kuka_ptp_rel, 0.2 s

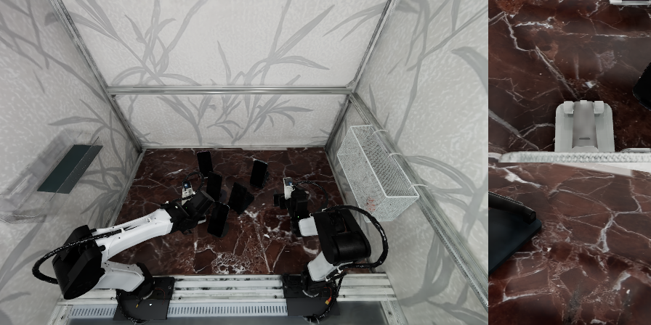R joints 8 92 20 48 3 -6, 382 -260 81, 91 7 -40, 13 -98 12, 95. L joints -46 80 49 -33 -40 -49, 288 163 127, 69 21 -70, 24 -97 -6, 95. Camera -123 -57 890, 64 -1 -76, -1 -100 0

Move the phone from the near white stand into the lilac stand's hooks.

L: PTP_REL {A1 1.30, A2 0.52, A3 -0.11, A4 1.19, A5 0.37, A6 1.22}
